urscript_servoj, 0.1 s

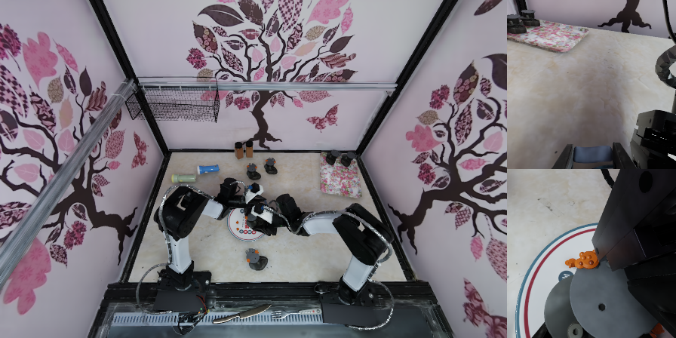R joints 43 104 42 20 -32 -24, 239 42 61, 9 82 -56, 99 -13 -2, 55. L joints -26 107 40 41 51 16, 317 15 101, 19 -94 -29, -97 -22 7, 29. Camera -145 37 903, 63 4 -78, 7 -100 1
servoj([0.7477, 1.8067, 0.7312, 0.3478, -0.5662, -0.4104]) # right
rq_move(105) # right
servoj([-0.4589, 1.8685, 0.7021, 0.7086, 0.8897, 0.2708]) # left
rq_move(175) # left

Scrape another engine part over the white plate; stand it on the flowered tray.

servoj([0.7404, 1.8009, 0.7314, 0.3348, -0.5335, -0.4008]) # right
rq_move(216) # right
servoj([-0.4601, 1.8730, 0.6987, 0.6985, 0.8829, 0.2752]) # left
rq_move(255) # left
